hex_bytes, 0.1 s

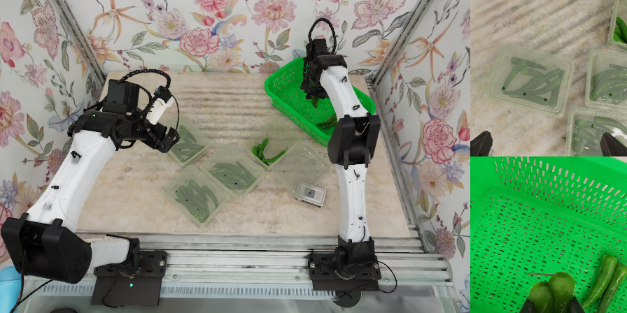R 303 770 726, 25 87 43, 88 -3 -47, 26. L -193 655 468, 33 80 51, 83 1 -56, 89. Camera 885, 1 86 51, 100 -1 0

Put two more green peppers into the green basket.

7E380785081B8067E4BD4800800800800800800099
